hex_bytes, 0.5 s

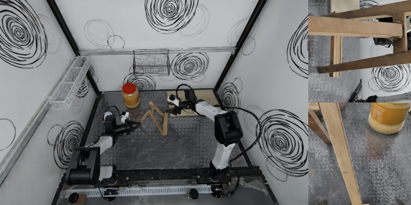R 98 735 562, -85 49 21, 21 -5 98, 63. L -106 735 424, 89 20 40, 22 -97 0, 0. Camera 895, -1 77 64, 100 1 0

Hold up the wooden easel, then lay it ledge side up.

8418298408447FB7A04C0800800800800800800FFF
